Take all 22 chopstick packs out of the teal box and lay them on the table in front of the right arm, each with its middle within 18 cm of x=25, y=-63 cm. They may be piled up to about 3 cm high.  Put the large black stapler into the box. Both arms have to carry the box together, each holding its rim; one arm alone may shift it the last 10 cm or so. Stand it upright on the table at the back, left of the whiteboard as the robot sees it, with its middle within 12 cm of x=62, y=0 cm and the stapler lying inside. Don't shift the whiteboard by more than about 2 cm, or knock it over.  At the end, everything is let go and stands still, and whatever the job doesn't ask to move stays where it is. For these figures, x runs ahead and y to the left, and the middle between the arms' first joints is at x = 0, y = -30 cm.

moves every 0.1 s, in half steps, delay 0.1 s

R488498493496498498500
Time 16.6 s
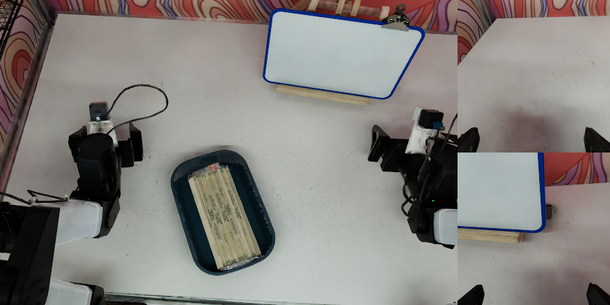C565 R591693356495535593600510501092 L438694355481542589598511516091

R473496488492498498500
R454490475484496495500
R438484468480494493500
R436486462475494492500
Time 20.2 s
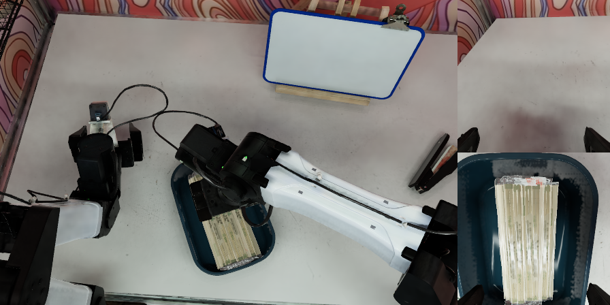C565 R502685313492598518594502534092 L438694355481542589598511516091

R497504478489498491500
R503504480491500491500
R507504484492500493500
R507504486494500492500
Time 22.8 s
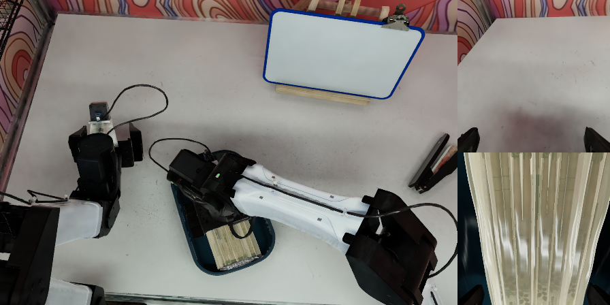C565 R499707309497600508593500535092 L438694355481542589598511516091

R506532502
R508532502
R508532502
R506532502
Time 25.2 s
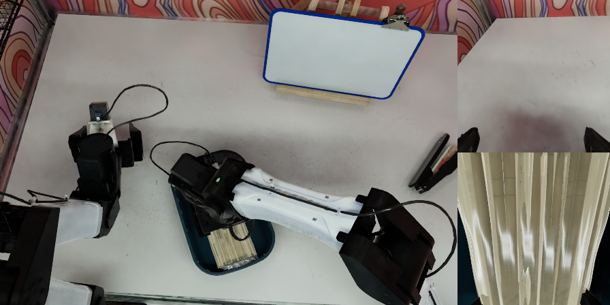C565 R499711310496600509594500535069 L438695355481542589598511516091

R510520495496500496460
R510514493
R510506493
R510500493
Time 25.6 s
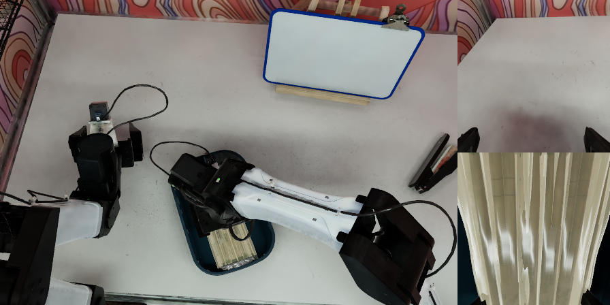C565 R499711310496600509594500535070 L438695355481542589598511516091

R508492494
R506492496
R508494496
R508494496
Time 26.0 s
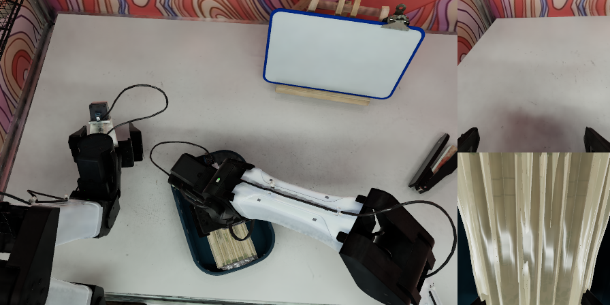C565 R499711310496600509594500535070 L438695355481542589598511516091

R508494496
R506492496
R508494496
R506494496
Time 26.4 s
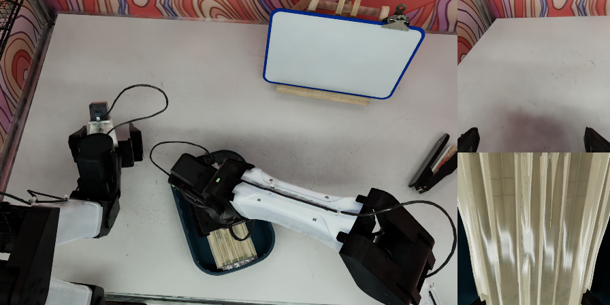C565 R499711310496600509594500535070 L438695355481542589598511516091

R506494496
R506494498
R504496498
R506500498
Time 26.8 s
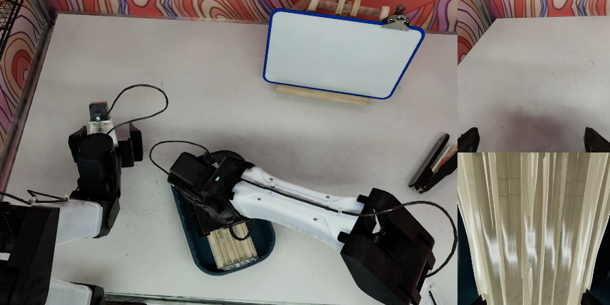C565 R499708309496600508594501535061 L438695355481542589598511516091

R508524498500500496460
R506518500500500496470
R504510504502500498474
R504510502502500498474
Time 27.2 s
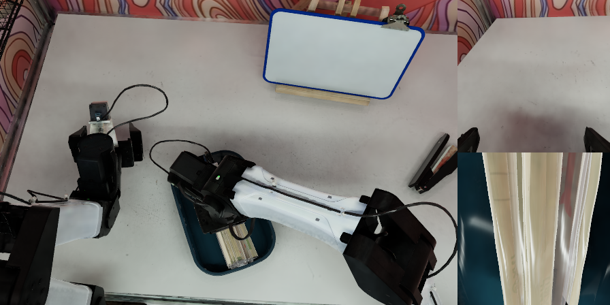C565 R499708308497600507594501535026 L438695355481542589598511516091

R504510502502500498475
R504502502502500498505
R504494504
R504484504
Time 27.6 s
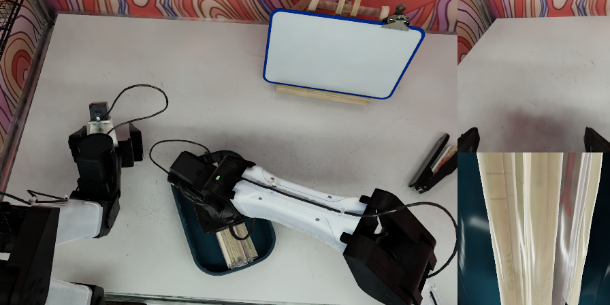C565 R499708308497600507594501535025 L438695355481542589598511516091

R506472504
R512444505
R513418513
R511392519506498506500
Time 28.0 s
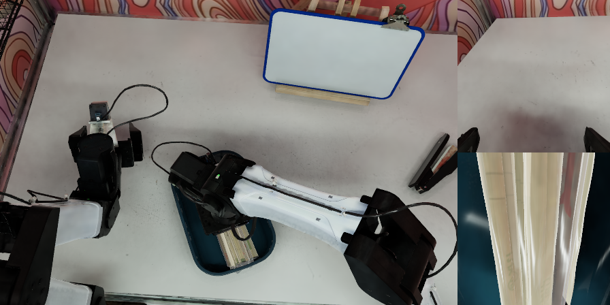C565 R502707307501600504594498535026 L438695355481542589598511516091

R509374523509498509500
R507370522511498511500
R505372518511498513500
R501398512511496513500
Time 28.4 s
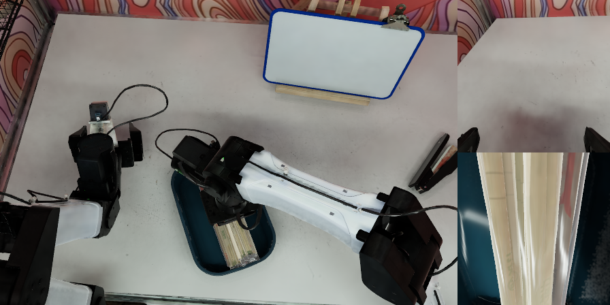C565 R504697309503600503594496534026 L438695355481542589598511516091

R498426508511496511500
R497444508511498511500
R491448511511498511500
R487448513511498513500
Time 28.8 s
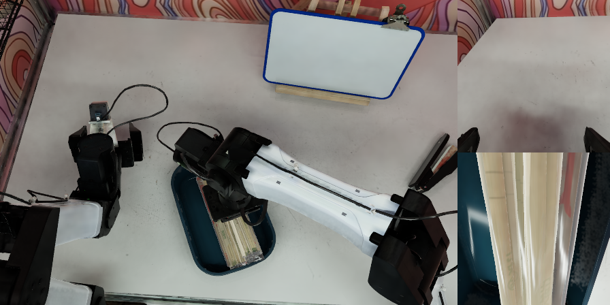C565 R506692309504600502594496535026 L438695355481542589598511516091

R485448515513498515500
R485454515513498513500
R489464513511498511500
R491482511506500508500
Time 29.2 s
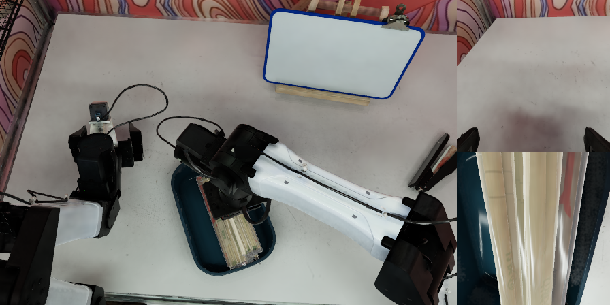C565 R505687310499600505594499535026 L438695355481542589598511516091

R494500506
R498508506
R498508504
R500508504
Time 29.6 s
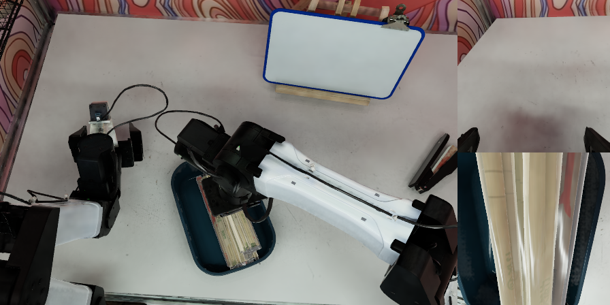C565 R504685310496600507593501536026 L438695355481542589598511516091

R500508502
R502508502
R502508500
R502508500
R502508498
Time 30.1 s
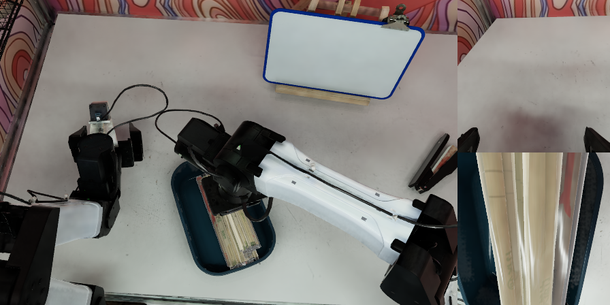C565 R504685311496600508594501535026 L438695355481542589598511516091

R502508498
R502508498
R502508498
R502508498500500498505
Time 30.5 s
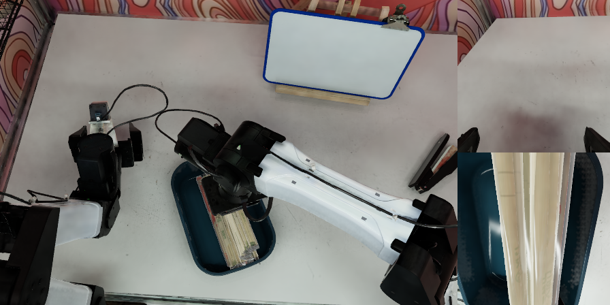C565 R504685311496600508594501535022 L438695355481542589598511516091

R502508498
R502508498
R502506496
R502506496
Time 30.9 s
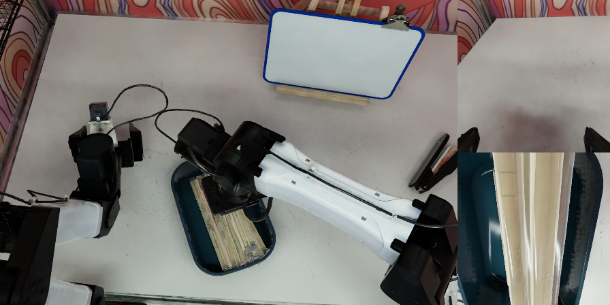C565 R504685311496600508594501535021 L438695355481542589598511516091

R502506498
R502504498
hold
hold
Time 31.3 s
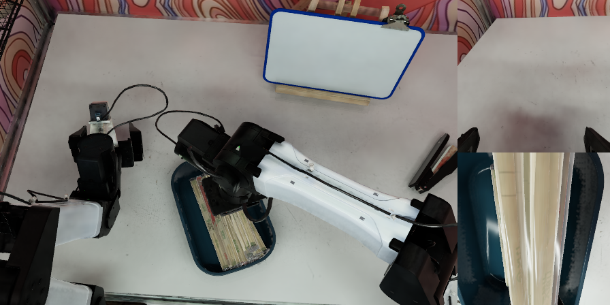C565 R504686311497600508594500535021 L438695355481542589598511516091

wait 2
R530500498
R560500496
R582492495
R584464505505500510500
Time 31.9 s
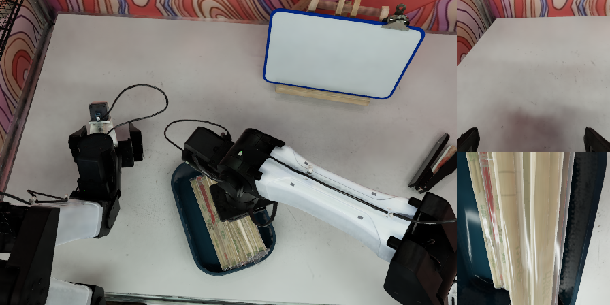C565 R511691309503600504594496535020 L438695355481542589598511516091

R575450509509500515500
R575458507509498513500
R576470501507496512500
R578478499507496510500
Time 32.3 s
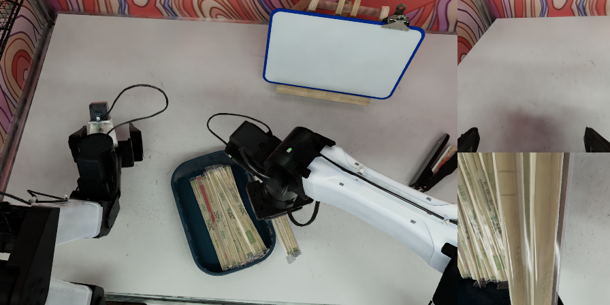C565 R526689309501600505595497532020 L438695355481542589598511516091

R578482499507496510500
R576482501507494510500
R574486501507494510500
R574490501507494510500
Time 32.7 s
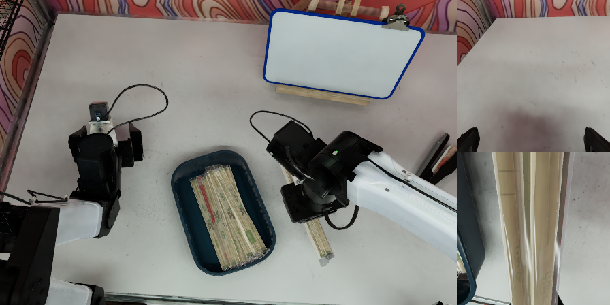C565 R541689308501600505595497531020 L438695355481542589598511516091

R574494499505494510500
R574498499505494510500
R572502500505492510500
R572504498507492510500
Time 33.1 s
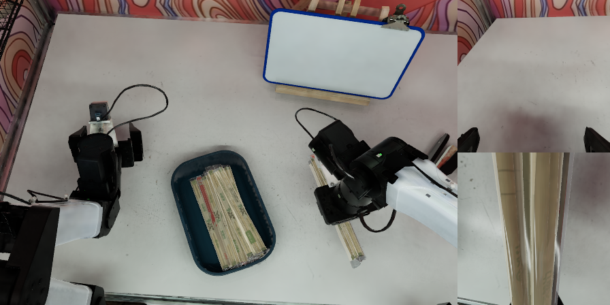C565 R556691308502600505596497529020 L438695355481542589598511516091

R568508500507492510500
R568510500507492510500
R548528503507490510500
R532546504507490510500
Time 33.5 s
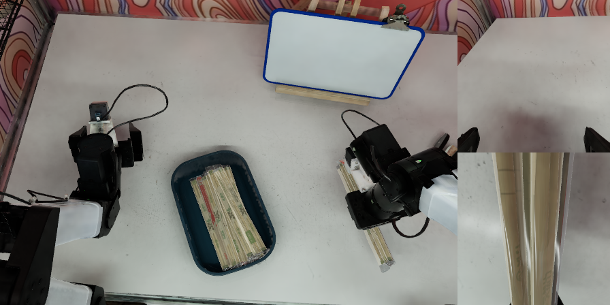C565 R570695307502600505596497527020 L438695355481542589598511516091

R506560506507488510500
R491564513509490511500
R483554519509492511500
R483544521509496511500
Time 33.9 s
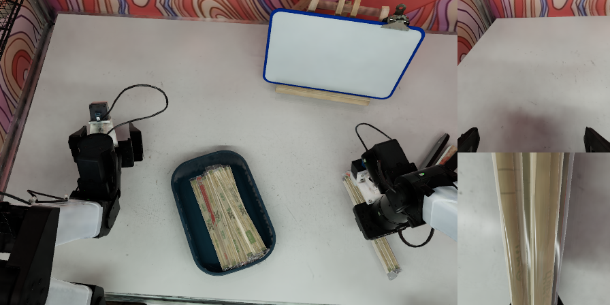C565 R575706305502600504595497530020 L438695355481542589598511516091

R483522521511496511532
R483506519509498511532
R485496513507498510519
R487494509504498508500
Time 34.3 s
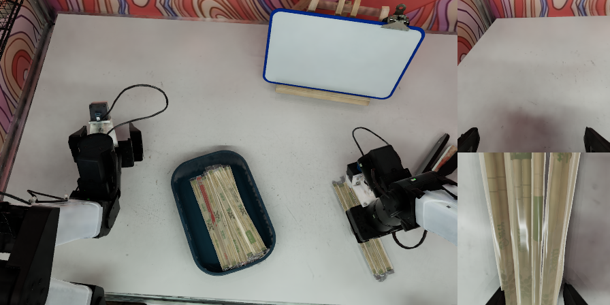C565 R574711307501600506595497531051 L438695355481542589598511516091

R488494505502498508500
R488494503502498508500
R490466503500498508500
R492438502
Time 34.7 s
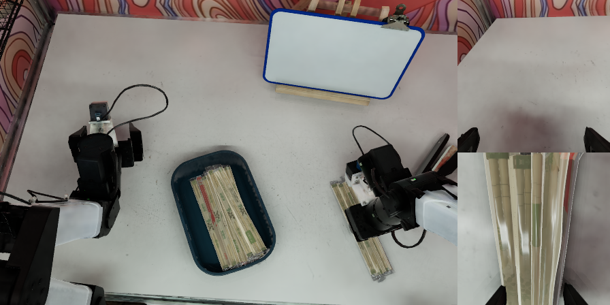C565 R573711307499600507595498531051 L438695355481542589598511516091

R490410505
R486396505
R468408498
R451426487496500498500
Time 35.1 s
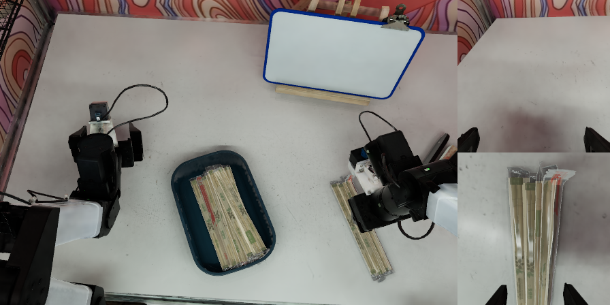C565 R571699310497599510595500532051 L438695355481542589598511516091

R431448484496500498540
R423464489496504498540
R422478495496508496522
R420480501498510496500
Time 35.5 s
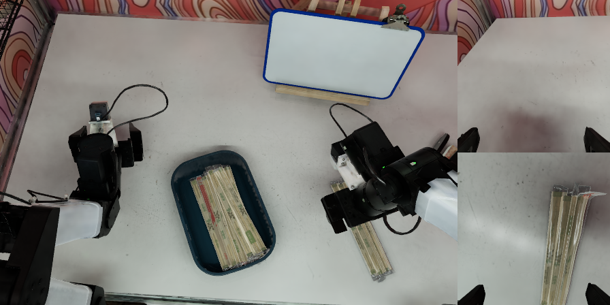C565 R559691309495599509593501537090 L438695355481542589598511516091

R418478505502510498500
R418476507504510498500
R420478509504510498500
R420480509504510496500
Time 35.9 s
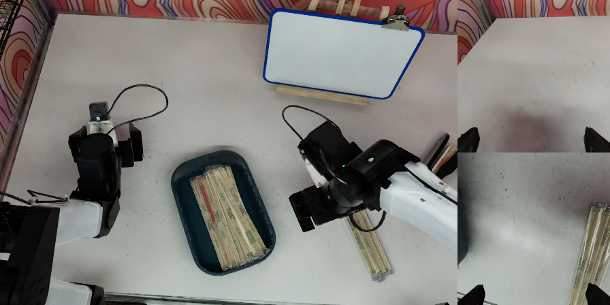C565 R545689309494599508593502537090 L438695355481542589598511516091

R420482509504510496500
R420482509504508496500
R420482509504508496500
R420484509504508496500
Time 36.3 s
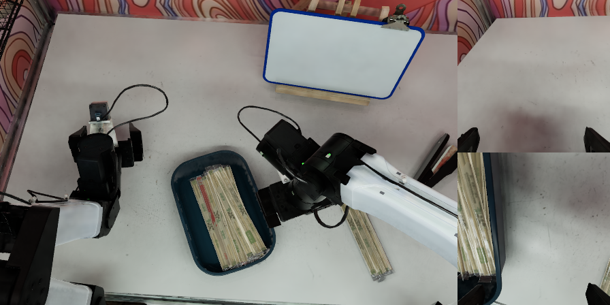C565 R530687310494599509593503537090 L438695355481542589598511516091

R420486507504506496500
R422488507506506496500
R452492505504506494500
R458492505504506494500
